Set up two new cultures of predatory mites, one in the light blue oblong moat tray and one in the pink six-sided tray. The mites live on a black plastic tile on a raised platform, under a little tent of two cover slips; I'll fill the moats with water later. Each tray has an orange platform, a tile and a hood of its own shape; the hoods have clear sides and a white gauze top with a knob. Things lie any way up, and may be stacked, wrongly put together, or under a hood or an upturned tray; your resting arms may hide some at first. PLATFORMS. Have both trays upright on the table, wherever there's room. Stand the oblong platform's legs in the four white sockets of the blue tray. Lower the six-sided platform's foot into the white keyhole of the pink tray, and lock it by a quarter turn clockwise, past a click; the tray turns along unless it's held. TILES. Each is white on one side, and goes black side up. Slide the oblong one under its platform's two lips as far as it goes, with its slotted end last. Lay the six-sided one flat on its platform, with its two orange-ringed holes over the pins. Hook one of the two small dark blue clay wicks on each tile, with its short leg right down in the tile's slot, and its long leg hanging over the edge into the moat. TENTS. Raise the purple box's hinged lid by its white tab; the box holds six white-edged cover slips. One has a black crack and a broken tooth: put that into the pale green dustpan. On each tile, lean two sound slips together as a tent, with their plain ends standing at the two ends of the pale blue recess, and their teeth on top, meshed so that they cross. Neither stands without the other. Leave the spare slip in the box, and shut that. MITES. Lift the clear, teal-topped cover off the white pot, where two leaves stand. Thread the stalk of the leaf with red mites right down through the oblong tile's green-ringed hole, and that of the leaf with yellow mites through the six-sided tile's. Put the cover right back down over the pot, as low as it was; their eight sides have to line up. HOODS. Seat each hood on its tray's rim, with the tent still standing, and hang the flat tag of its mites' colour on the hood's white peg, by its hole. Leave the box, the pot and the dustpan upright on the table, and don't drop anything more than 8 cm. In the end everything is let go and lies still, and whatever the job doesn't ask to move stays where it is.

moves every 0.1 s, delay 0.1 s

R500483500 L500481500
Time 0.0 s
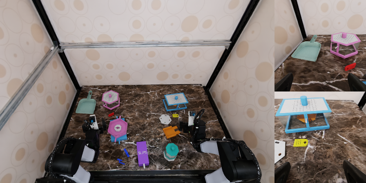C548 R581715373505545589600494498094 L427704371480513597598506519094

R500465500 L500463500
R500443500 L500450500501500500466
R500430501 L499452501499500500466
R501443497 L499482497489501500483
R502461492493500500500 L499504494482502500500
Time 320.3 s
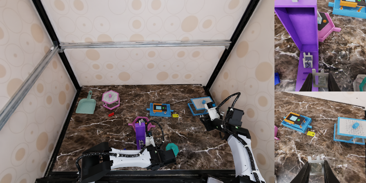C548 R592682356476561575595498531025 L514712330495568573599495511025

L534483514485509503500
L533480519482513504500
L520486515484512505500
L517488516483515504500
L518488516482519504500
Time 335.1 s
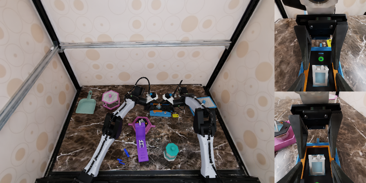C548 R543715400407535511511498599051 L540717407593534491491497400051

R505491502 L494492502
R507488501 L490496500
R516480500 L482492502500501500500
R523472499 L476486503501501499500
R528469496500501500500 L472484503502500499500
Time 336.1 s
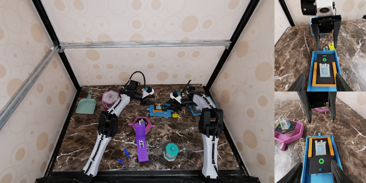C548 R555708395408538514515502599051 L534703409594533493492504400051

R525469485509512487500 L515505489494498504500
R529473489509514486500 L512502492494496505500
R531481486507515485500 L510501493492494507500
R528489483503514486500 L508502494492494507500
R530484483504515486500 L511502488489492509495
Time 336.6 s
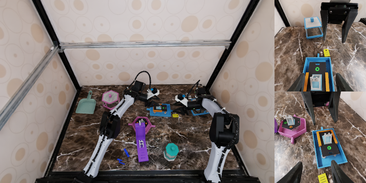C548 R564699382419551528529494595051 L541701403593536492492497400051

R532481483506517485500 L514499483487490512495
R529485482505515486500 L512498483487490511494
R532483482505516485500 L510499482486489513495
R534482482505517485500 L507505481484487515500
R531487482503516487500 L502512486484487514500
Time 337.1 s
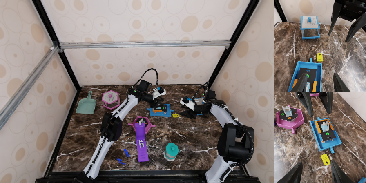C548 R572694374433561542542485589051 L548695395589545494501486401043

R532485480504516486500 L501512484484486515500
R534485479504517485500 L499511483485485516500
R530489480503516486500 L498511485486486515500
R532487478503517486500 L498511483487485515500
R534487475502517485500 L497511482486484516500
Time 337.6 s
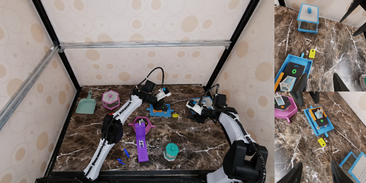C548 R580689366449567553552474582051 L549694388583556498515474404043

R532491476501516487500 L495512486488485515500
R534489475502517487500 L495510483488484516500
R535489473502518486500 L494508482488482517500
R528493478501515489500 L493505487491484514500
R519495487501511492500 L493500485493483514500
